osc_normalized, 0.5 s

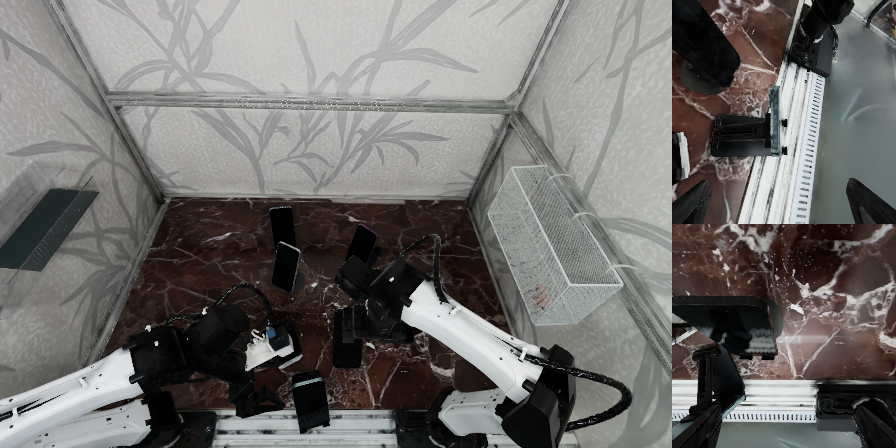R 156 -146 183, 7 1 -100, -2 -100 -2, 94. L 61 55 175, -11 -71 -69, -90 -23 38, 95. Camera -116 -47 886, 64 -2 -77, 0 -100 2

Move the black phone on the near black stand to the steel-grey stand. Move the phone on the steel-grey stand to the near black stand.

done
